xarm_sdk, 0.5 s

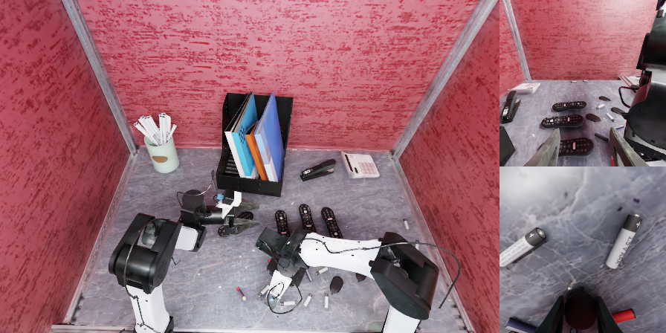R 188 -37 22, 4 4 -100, 49 87 5, 32. L 312 52 189, 0 -100 1, -100 0 -1, 53. Camera -111 81 910, 65 -1 -76, -1 -100 1
right.set_servo_cartesian([187.9, -36.5, 22.1, 176.9, 0.7, 150.7])
right.set_gripper_position(282)
left.set_servo_cartesian([311.5, 52.5, 188.8, -49.6, -89.0, 139.5])
left.set_gripper_position(464)

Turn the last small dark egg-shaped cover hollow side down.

right.set_servo_cartesian([179.8, -51.8, 11.4, 180.3, 0.1, 150.2])
right.set_gripper_position(246)
left.set_servo_cartesian([311.6, 52.5, 188.4, -43.8, -89.2, 133.7])
left.set_gripper_position(473)
